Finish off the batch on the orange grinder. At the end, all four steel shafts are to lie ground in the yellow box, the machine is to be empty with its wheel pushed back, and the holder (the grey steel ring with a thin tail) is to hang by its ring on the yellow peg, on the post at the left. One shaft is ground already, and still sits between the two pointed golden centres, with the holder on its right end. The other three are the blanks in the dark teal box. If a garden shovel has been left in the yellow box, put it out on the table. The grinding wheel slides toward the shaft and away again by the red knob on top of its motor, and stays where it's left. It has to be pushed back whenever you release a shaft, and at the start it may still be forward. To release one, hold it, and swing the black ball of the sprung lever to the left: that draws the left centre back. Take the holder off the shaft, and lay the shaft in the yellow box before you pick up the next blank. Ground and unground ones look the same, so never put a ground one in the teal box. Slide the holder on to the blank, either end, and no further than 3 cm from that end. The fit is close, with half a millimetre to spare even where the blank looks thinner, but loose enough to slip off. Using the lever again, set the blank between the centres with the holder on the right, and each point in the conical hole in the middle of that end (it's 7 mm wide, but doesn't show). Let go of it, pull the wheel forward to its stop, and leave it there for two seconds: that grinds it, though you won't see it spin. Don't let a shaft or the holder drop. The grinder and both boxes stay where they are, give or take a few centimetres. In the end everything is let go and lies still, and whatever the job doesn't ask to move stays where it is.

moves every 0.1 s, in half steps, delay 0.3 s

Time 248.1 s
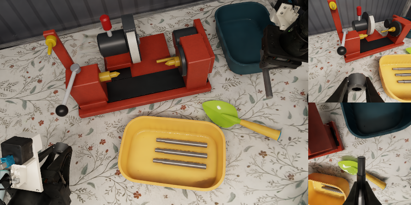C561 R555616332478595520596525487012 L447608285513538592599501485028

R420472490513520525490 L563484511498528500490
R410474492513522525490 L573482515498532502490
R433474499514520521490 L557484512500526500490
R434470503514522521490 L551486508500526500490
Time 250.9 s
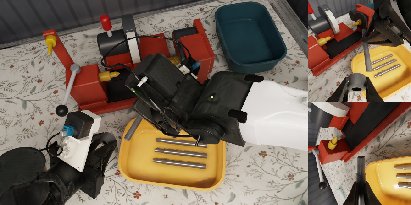C561 R487619310456576548567563461012 L469610289543549575586501450028

R481452525513508517490
R481450525513508517490
R483450523513508517490
R483452523513508515490
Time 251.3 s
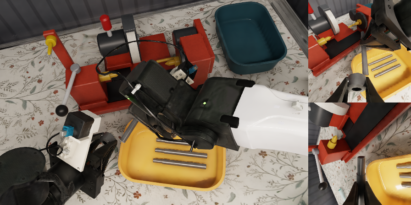C561 R486619310457576549566564460012 L469610289543549575586501450028

R486456520512506513490
R489464514508504510490
R495480505505502505490
R500492500
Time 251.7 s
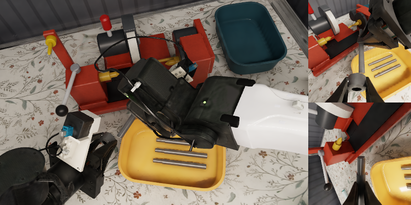C561 R484616312455572553563568461012 L468609289543549575586501450028

R502496498
R502496498
R502498498
R502498498
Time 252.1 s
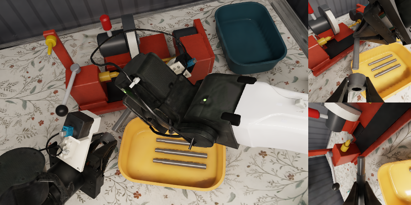C561 R483614313454570555561570462012 L468610289543549575586501450028

R502498498
R502498498
hold
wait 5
L503500507500502500490
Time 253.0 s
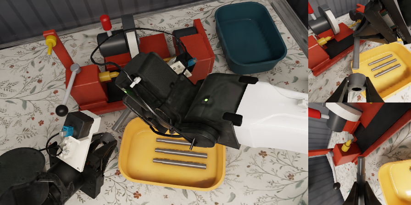C561 R483613313454569555560570462012 L468609289543549575586501450028

L503500513
L505502513
L509504514500506500490
L511504517500506500490
L513500517
L515498517
L512498511
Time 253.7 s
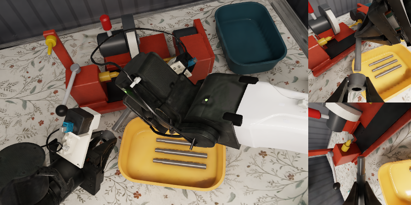C561 R483613313454570555560570462012 L468610291543551575586500450028

L511498508
L509498506
L507498506
L507500504
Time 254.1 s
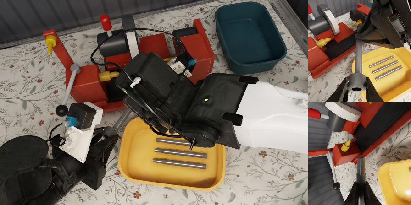C561 R483613313454570555560570462012 L469610292544550574586500449028

L507500504
L505500503
L504500503
hold
hold
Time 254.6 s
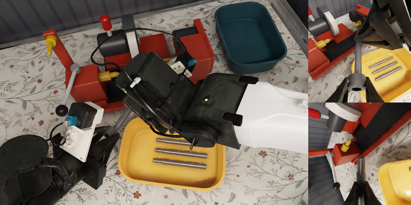C561 R483613313454570555560570462012 L470610293545550574586500448028

hold
L502502502496494491490
L502506502491490484490
L502510500485484474490
L502514500480478467490
R499502496 L502514500488486477490
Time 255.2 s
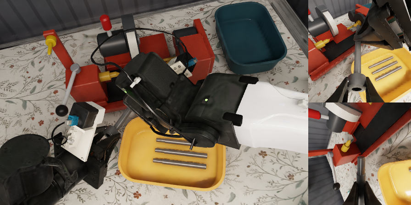C561 R483613314454570556560570462012 L470610293545550574586499449028

R497502495 L498514500498494491490
R497502495 L498514500509504508490
R497500495 L496514499514512519490
R497502495 L496514497514512521490
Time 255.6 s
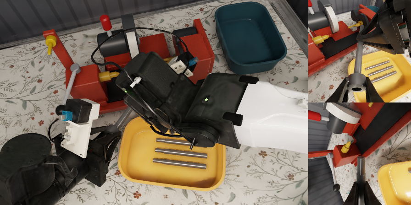C561 R484613314455569556560570462012 L470610293545549574588488454028

R497500495 L496512497512510519490
R497500495 L498510498508506512490
R497500495 L496510499505502507490
R496500497 L496506497
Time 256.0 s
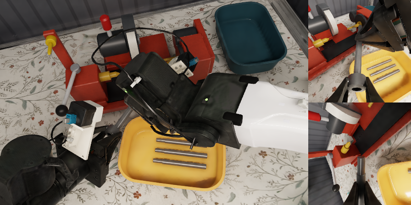C561 R484613314455570556561570462012 L470610293546548575586498449028

R496500497 L496504499504500501490
R496498497 L496504499
R496498497 L496504497
R496500497 L496504497
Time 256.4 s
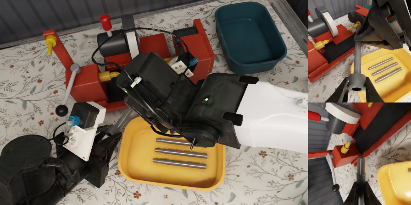C561 R484613314455570556561570462012 L470610293546548575585500448028

R496500497 L496506497
R496498497 L496504497
R496498497 L498504498
R496498499
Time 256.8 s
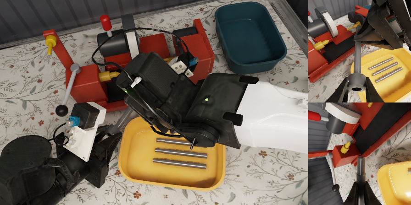C561 R484614314455570556561570462012 L470611293546548575585500448028

R498498500 L498502500
R496496499 L498502502
R496498499
R498496500
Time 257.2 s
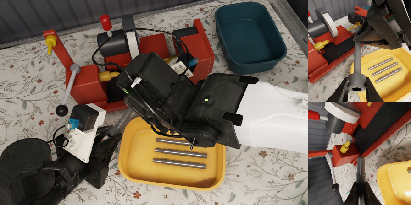C561 R484614314455570556561570462012 L470611293546547575585500447028

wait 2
L500502500500500500490
L500502500502500498490
L500502500507500495490
L500502502509500494490
L502500502509500494490
R500496502 L502498502509500494490
L502498502510500492490
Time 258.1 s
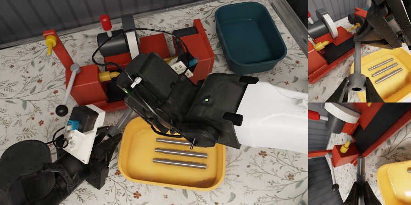C561 R484614313454570555561569462012 L470611293547544576585500447028

R500496502 L502498502510500492490
R500496502 L504496503510500492490
R500496502 L502496502510500492490
R500496502 L504496503510500492490
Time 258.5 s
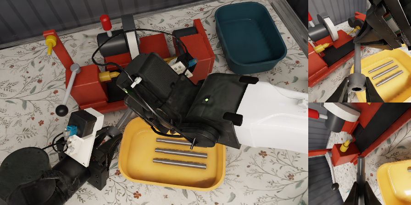C561 R484614313454570555561569462012 L471611293549538579585501447028

R501496504 L503496505510500492490
R501498504 L503496507510500492490
R503498505 L505496507507500493490
R503498505 L505496507507500493490
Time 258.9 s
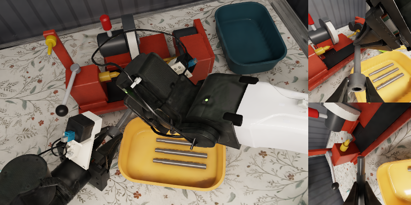C561 R483614313454570554561569462012 L471611293549533580585501447028

R503498505 L505496507507500493490
R503498505 L505496507508500491490
R505500505 L507496507507500493490
R509502508 L508498510504500493490
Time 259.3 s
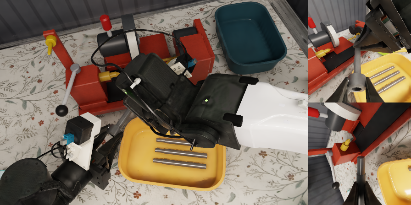C561 R483613313453570554560570462012 L471611294550528582585502448028

R510504510 L508500512
R508504510 L508502512
R508504510 L510500512501500496490
R509504508 L509500508
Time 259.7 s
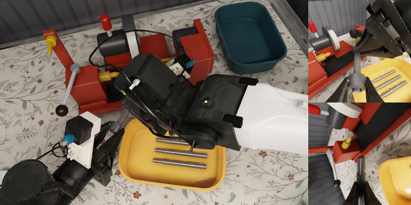C561 R482613312452570553560570462012 L472610296550524583585502448028

R507504506 L505500505
R505504505
R505504505
R505504505
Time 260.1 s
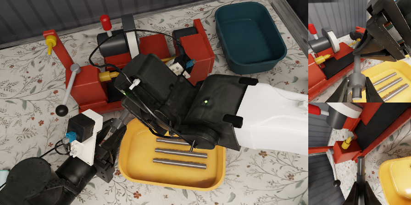C561 R482613312452570554560570462012 L473610297551522583585502448028

R505504503
R504504503
R504504501
R502504500
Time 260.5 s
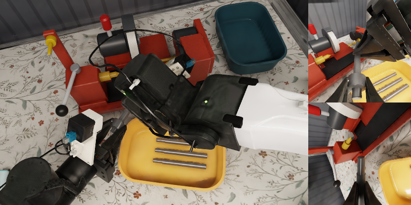C561 R482613312453569554561570463012 L473610297551522583585501448028

hold
hold
hold
hold
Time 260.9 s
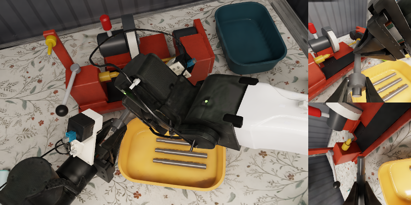C561 R483613313453570555561570463012 L473611297551522583585500448028

hold
hold
hold
hold
L500500500500500500508
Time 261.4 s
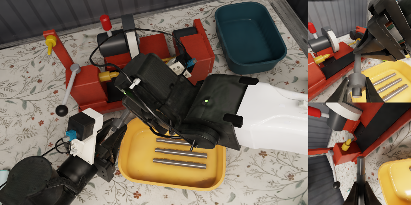C561 R483613313453569555561570463012 L473611297551522583585500448028

hold
hold
hold
hold
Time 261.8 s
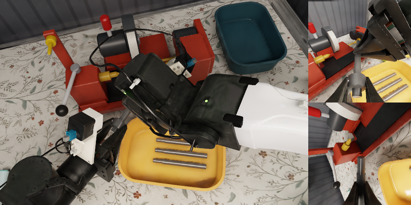C561 R483613313453570555561570463012 L473611297551523583585500448029

L500500500500500500516
L500500500500500500516
L500502500500500500509
L498506498
R496498501 L498508498
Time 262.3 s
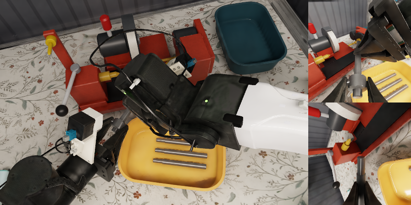C561 R483613313454570554561569462012 L473610298551522583585500448044

R496498501 L498508498
L499508496
L497508495
L491508484
L483508472
L471508461493498503500
L462510457491496504500
L452518474478488508505
L442532492465480511505
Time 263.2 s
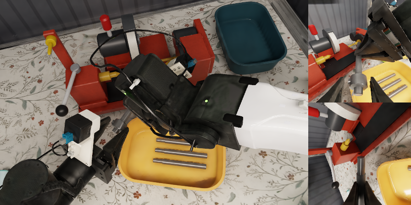C561 R483613313454570555561570462012 L471607294551519584586500448044

R500502498498494500490 L437540510454474515500
R502502498497490495490 L435530517452470517500
R505504495492476488490 L433522519452468515500
R507504493489466483490 L431530517448468516500
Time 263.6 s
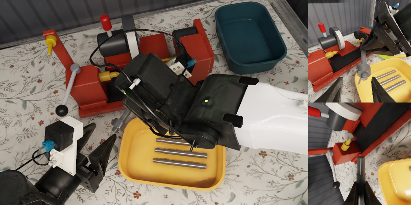C561 R483613313453570554561570463012 L464608293544528585589498455048

R508502489488456477490 L430538514446466515500
R505500485489450475490 L429536510446466515500
R504502478489446473490 L429532508446468515506
R507506475488444471490 L427528508448466516506
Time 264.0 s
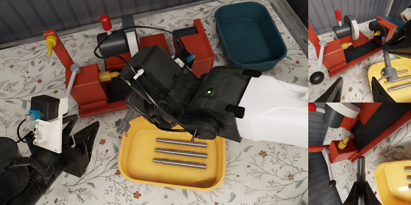C561 R484614314452575545570564468012 L454606300526549583596496473048

R512508472490444469490 L431532506450468514500
R516508473490444467490 L438534504452472513500
R518508471492444468490 L452548506463478511500
R520510471493444466490 L467554514472484509500
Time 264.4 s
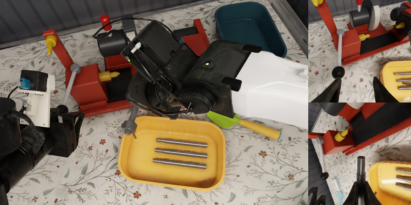C561 R484614314452582531583554485012 L444607305510567574599498489054

R522510470493444466490 L481558514482492507500
R524510470493444466490 L487552522489494504500
R526510471495444466490 L492530521
R528510471497444465490 L492520517
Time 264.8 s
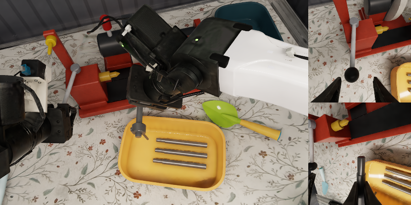C561 R485614313457588522590543503012 L440615308502576565600500496054

R531510470499444465490 L494512507
R531510470499444465490 L493508503
R533510470501444465490 L492510498
R532510472503444464490 L493510496
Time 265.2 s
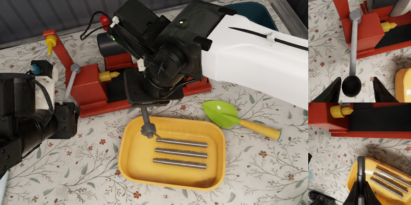C561 R486614313465593514592530526012 L440618311502576565600500497054

R534510472505446464490 L493510496
R532508472508444463490 L493510496
R530508473509444465490 L493508494496498501487
R527506479511444466490 L495506495496500501487
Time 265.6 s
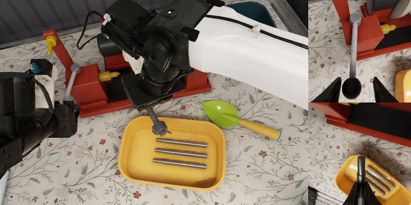C561 R488615313475596511584516552012 L440618311502576565600500497054

R522504494513446466490 L495504495498502502478
R513502507515446466490 L495504495498504502485
R506500520519444469490 L486504499498516502487
R505500524519444469490 L482502500498528500493
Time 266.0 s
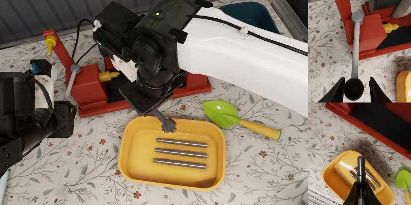C561 R488615312482597513572504569012 L439618311501577564600501498035

R505498524520444471490 L469502504498542500494
R503498525520444471490 L464502507498550500494
R501498527522444474490 L461502512500556500504
R496498532523444476490 L462502515500556500500
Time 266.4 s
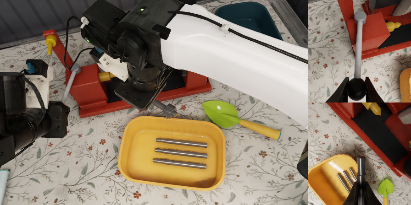C561 R485614319485597521553490584012 L435618312506577564599501489028

R493496535525446479490 L463502519500558500500
R490496539526446481490 L463502521500558500500
R487494542528446485490 L466502526500558500500
R487494542527446487490 L470502527502556500500
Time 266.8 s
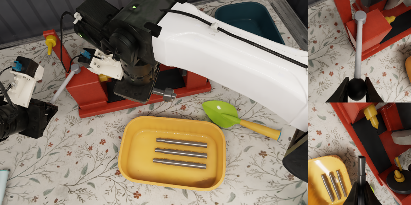C561 R482614325486595529529476593012 L428618314523577559593500464028

R489498545527448487490 L479502522504546499500
R493500545529450490490 L486504518504536499500
R493508544524456491490 L496504511504524499500
R494514542521464496490 L501504506504516499500
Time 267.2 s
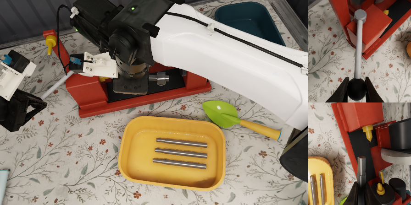C561 R477613332479590538501462592012 L421618318538578550581499441028

R494520540514474501490 L503504505504510499500
R493530535508484502490 L505504503504510499500
R496520522504490503490 L505504503504510499500
R492524517502492502490 L505504503504510499500
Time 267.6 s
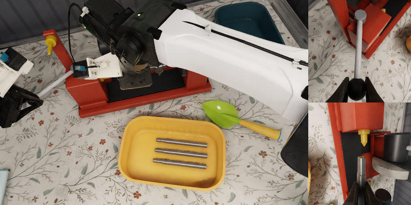C561 R476618338476587542487454588012 L421618319540578548578499438028

R494538511498492500490 L504504503504508501500
R498544510496494499490 L505504503502508500500
R500544508495496497490 L505504503502506500500
R503538507495496497490 L504504501
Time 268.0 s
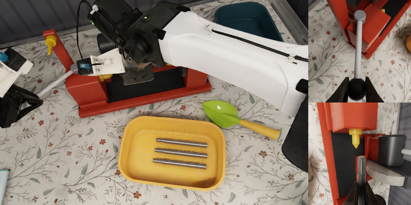C561 R475619343471585545486450586012 L420618319541577548577499436028

R501532504495496497490
R502530502495496497490
R502532502495496497490
R504530499495498497490
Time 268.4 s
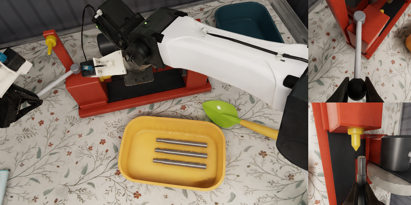C561 R474623345471585544486451586012 L420618319542577548576499435028

R505528497495498495490
R505526497495498495490
R505524497495498495490
R507520495495498495490
